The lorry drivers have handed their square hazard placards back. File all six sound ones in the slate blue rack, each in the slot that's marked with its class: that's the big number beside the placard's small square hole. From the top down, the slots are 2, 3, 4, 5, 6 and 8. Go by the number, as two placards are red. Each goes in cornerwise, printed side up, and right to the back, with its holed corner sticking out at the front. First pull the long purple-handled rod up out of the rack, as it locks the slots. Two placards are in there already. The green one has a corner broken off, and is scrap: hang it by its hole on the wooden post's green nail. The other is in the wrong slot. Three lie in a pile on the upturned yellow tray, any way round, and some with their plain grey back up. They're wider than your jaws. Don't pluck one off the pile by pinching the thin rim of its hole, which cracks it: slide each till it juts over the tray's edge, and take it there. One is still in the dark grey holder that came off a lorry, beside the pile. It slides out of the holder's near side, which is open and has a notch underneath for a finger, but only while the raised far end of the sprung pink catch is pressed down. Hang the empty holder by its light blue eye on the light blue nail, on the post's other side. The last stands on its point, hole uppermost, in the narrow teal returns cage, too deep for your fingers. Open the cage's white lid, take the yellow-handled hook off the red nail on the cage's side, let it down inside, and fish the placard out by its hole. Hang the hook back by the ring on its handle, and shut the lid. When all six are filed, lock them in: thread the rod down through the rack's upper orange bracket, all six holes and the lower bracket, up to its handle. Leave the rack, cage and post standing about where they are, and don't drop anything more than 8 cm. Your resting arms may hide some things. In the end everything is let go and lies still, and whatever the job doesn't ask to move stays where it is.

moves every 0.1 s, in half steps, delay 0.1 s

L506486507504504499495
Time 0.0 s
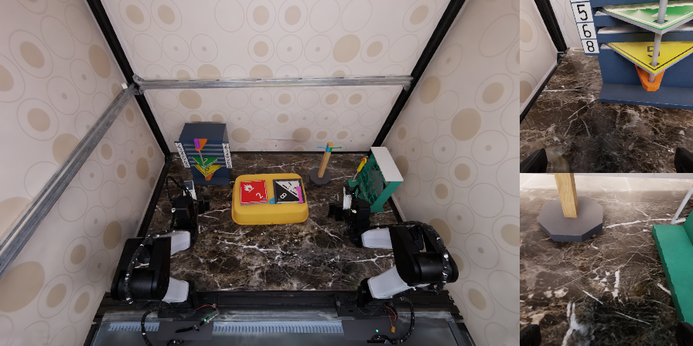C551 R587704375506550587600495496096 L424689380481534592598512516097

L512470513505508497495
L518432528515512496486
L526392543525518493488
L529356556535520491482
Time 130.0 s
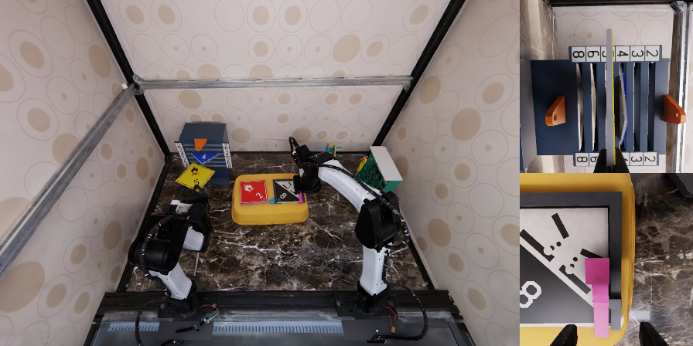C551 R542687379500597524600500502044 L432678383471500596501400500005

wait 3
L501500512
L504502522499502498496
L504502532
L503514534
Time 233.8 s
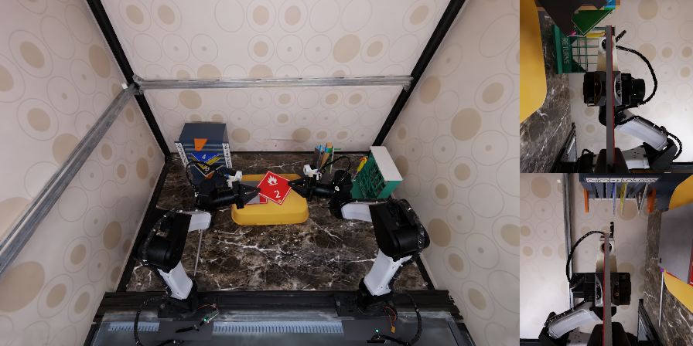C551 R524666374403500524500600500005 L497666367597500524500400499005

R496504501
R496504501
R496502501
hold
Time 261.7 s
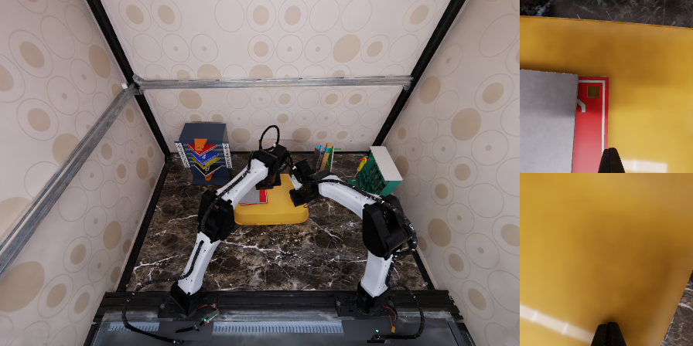C551 R538699374490593535595499531000 L505689388499595531600498509000

R496466507527514507500
R496468507518508506500
R496468507514504505500
R496468507513502503500
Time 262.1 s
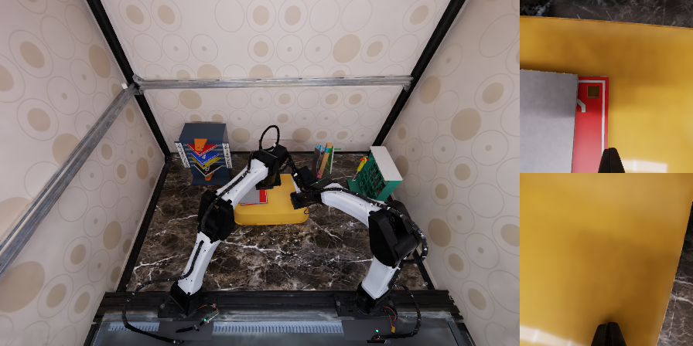C551 R538699374491591541597498525000 L505689388499595531600498509000

R496468507513500503500
R496468507513500503500
R496470507511500503500
R494470508509500504500
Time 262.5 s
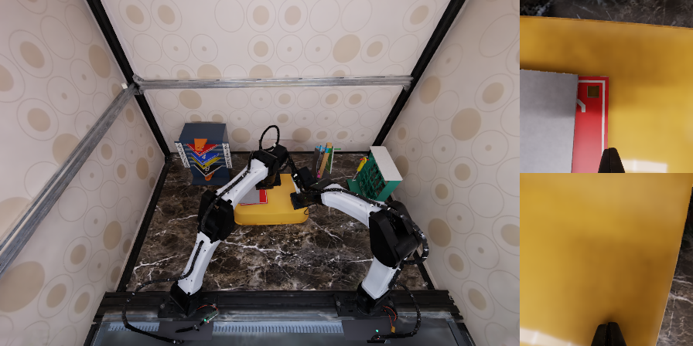C551 R538699374492590542597497525000 L505689388499595531600498509000

R492470510510498506500
R492472510508498506500
R492478510507498504500
R492488508
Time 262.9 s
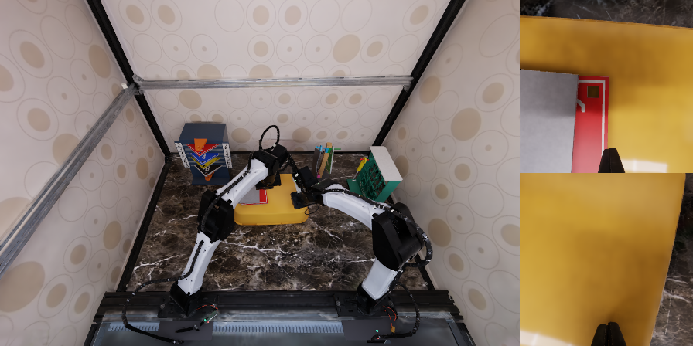C551 R538696374491589544597497525000 L505689388499595531600498509000

R494492508
R494494508
R494494508
R495494505
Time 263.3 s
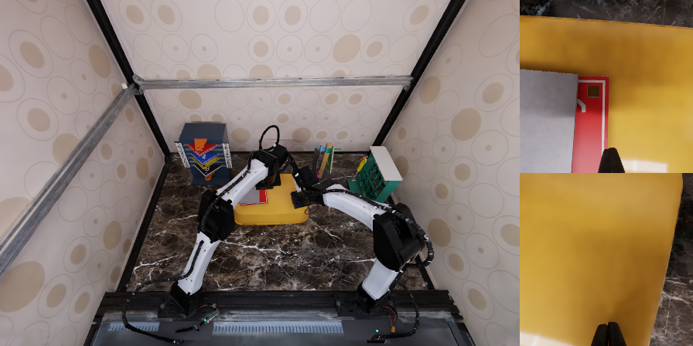C551 R538696374491589545597498525000 L504690388499595531600498509000

R495496505
R497496503
R497496503
hold
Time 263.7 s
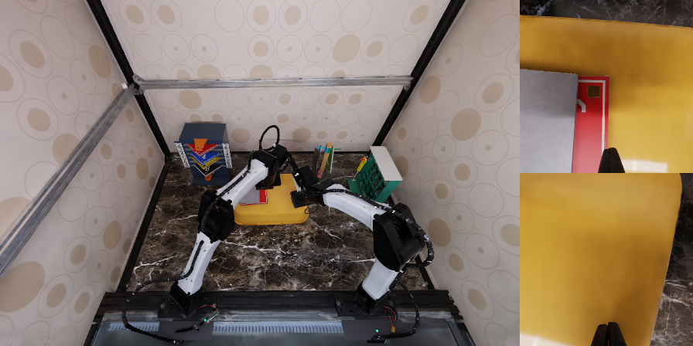C551 R537695375490588546597498525000 L504690388499595531600498509000

hold
hold
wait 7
R500504500507506502500
R500504500522516506500
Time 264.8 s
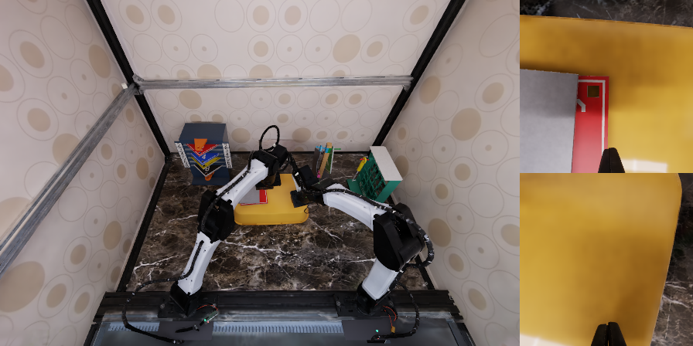C551 R537695375490588546597498525000 L505690388499595531600498509000

R502502499536528511500
R508498498538532513500
R507484513532526512500
R510478522523520510500
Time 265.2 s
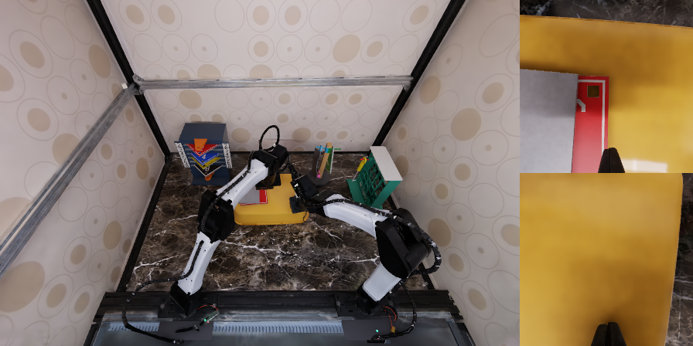C551 R536697372490581557598499518000 L505690388499595531600498509000

R511482520516516506500
R513492511509512502500
R516498504504510501500
R517500502504508499500
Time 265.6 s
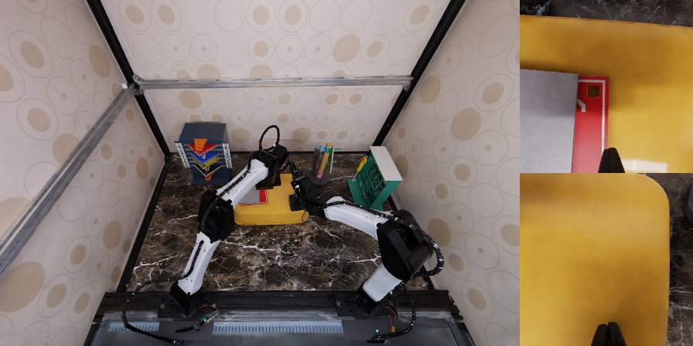C551 R535695375490578562599501515000 L505690388499595531600498509000

R513502501502506499500
R508502498
R504500501
hold
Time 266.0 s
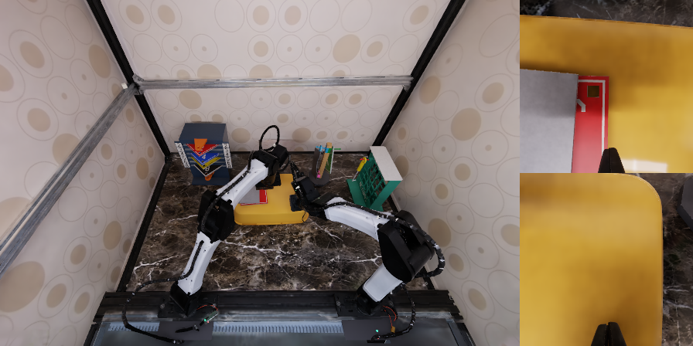C551 R536695375492577563599501512000 L505690388499595531600498509000

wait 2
L507504502500502500500
L520516505499506502500
L527522507499508504500
L524520506499508502500
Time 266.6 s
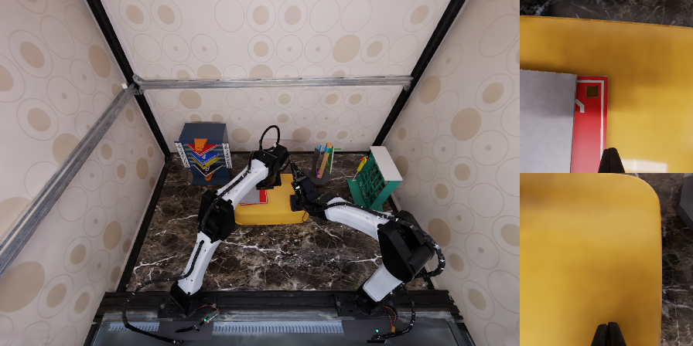C551 R536695375492577563599501512000 L506690389500595531600498508000

L511516501497506505500
L501504502
L499500504
L499502504
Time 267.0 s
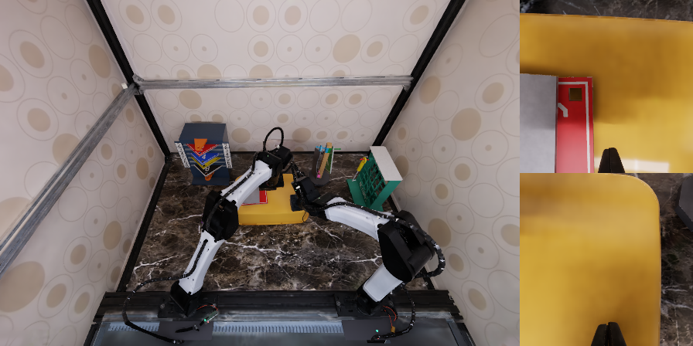C551 R537695375492577563599501512000 L508692388499595530600499506000

L499504504
L499504504
hold
hold
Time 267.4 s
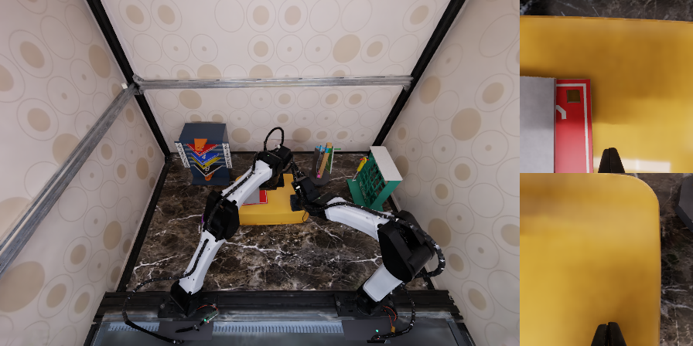C551 R537695375492577563599501512000 L508693389499596529600500505000

hold
hold
hold
hold
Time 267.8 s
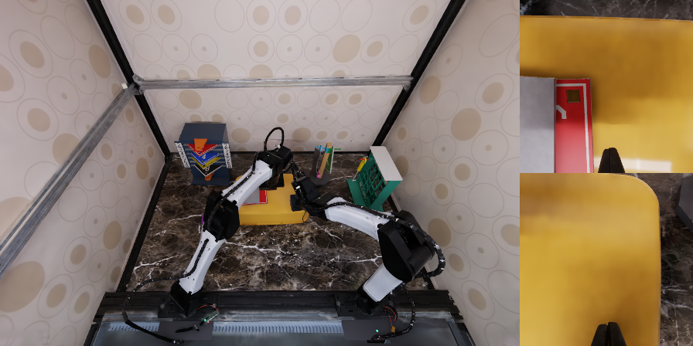C551 R537695375492577563599501512000 L508692389499596529600500505000

hold
R498508501 L501508504502500499500
R498516501502500499500 L502518506503500497500
R499524502 L499528504
R495526505 L496532499500500500500
R494528508 L501504502
R495534505 L503492503505500497500
